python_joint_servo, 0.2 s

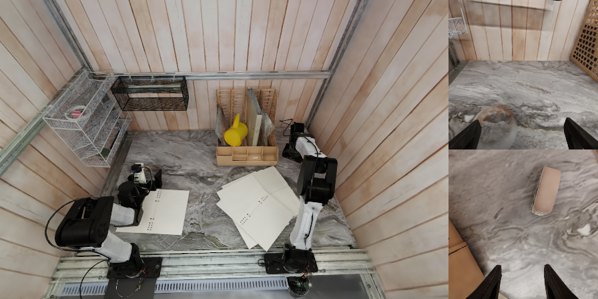R joints -10 119 94 -44 8 19, 468 -414 66, 31 -20 -93, -52 -85 1, 48. L joints 3 91 14 66 9 -3, 378 295 109, 98 -11 -18, -10 -99 7, 93. Camera -133 -50 879, 64 -1 -77, -3 -100 -1
right.servo_j([-0.177, 2.076, 1.641, -0.776, 0.146, 0.339])
right.gripper.move(0.048)
left.servo_j([0.051, 1.584, 0.253, 1.160, 0.156, -0.048])
left.gripper.move(0.093)

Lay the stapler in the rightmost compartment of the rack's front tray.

right.servo_j([-0.208, 2.160, 1.785, -0.753, 0.241, 0.436])
right.gripper.move(0.049)
